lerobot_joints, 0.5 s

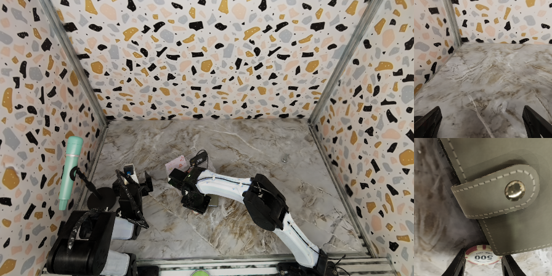R joints 58 137 109 -63 -1 83, 240 78 13, 0 -1 -100, -42 -91 1, 41. L joints -4 83 9 58 -19 -1, 338 332 114, 94 25 -25, 24 -97 -6, 92. Camera -129 60 893, 65 -3 -76, -3 -100 2
{"right_j1.pos": 58.4, "right_j2.pos": 136.9, "right_j3.pos": 109.3, "right_j4.pos": -63.3, "right_j5.pos": -1.0, "right_j6.pos": 82.6, "right_grip.pos": 44, "left_j1.pos": -4.0, "left_j2.pos": 83.3, "left_j3.pos": 9.0, "left_j4.pos": 58.0, "left_j5.pos": -18.8, "left_j6.pos": -1.3, "left_grip.pos": 100}

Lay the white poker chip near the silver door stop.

{"right_j1.pos": 58.4, "right_j2.pos": 136.9, "right_j3.pos": 109.3, "right_j4.pos": -63.3, "right_j5.pos": -1.0, "right_j6.pos": 82.6, "right_grip.pos": 37, "left_j1.pos": -4.0, "left_j2.pos": 83.3, "left_j3.pos": 9.0, "left_j4.pos": 58.0, "left_j5.pos": -18.8, "left_j6.pos": -1.3, "left_grip.pos": 100}
